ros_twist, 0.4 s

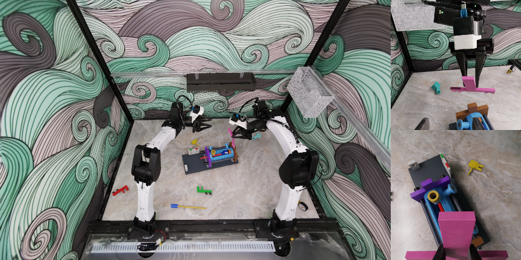R 412 -136 223, 12 70 -70, 97 -24 -8, 21. L 453 -3 280, -3 -100 -7, -100 4 -6, 42. Camera -114 61 905, 64 1 -77, -1 -100 -2

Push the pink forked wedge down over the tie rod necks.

right_twist: {linear: {x: 0.044, y: 0.056, z: 0.010}, angular: {x: 0.24, y: -0.15, z: 0.17}}
right_gripper: {position: 0.000}
left_twist: {linear: {x: 0.000, y: 0.000, z: 0.000}, angular: {x: 0.00, y: 0.00, z: 0.00}}
left_gripper: {position: 0.042}
